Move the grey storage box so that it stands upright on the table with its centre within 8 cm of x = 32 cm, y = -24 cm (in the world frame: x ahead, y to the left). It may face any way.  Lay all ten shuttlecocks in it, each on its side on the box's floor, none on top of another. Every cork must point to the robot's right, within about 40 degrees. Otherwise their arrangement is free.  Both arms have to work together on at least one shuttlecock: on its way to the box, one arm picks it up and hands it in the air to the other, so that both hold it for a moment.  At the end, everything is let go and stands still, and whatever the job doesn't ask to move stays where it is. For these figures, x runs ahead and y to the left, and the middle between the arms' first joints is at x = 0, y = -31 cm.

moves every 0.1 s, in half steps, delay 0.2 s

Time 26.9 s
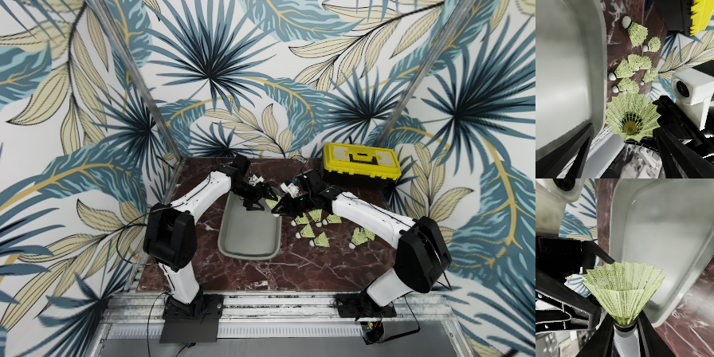C551 R506662331422563500563578508027 L509659340578561488562422511079

L525490508506498492500
L520492504503500493500
L515494500501500492500
L512492498501500492469
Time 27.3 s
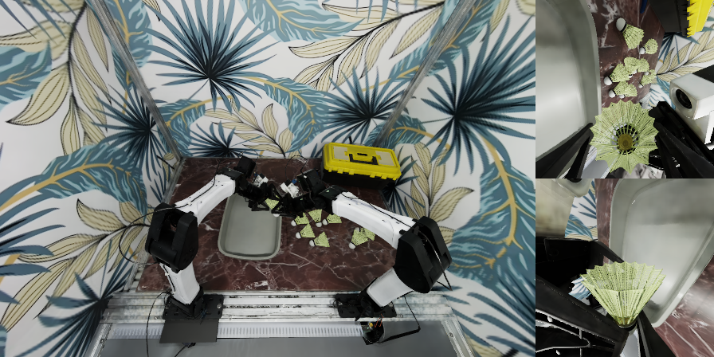C551 R506662331422563500563578508027 L512660341579560491561421509079

L510492498501500494469
L507488499501502494483
L507484499501502494490
L509484499501502492490
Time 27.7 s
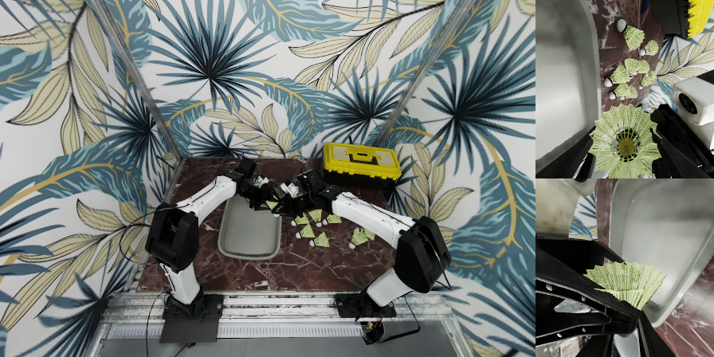C551 R506662331422563500563578508027 L513661341579560492561421510059

L509484499501502494490
L509484499501502494490
L507484499501502494490
L507484499501502492490
L509484499501502492490
R500498500500500500522 L507484499501502494490
R500498500500500500522 L507484499501502494490
R502498501500500500516 L507484499501502494490
L507484499501502492490
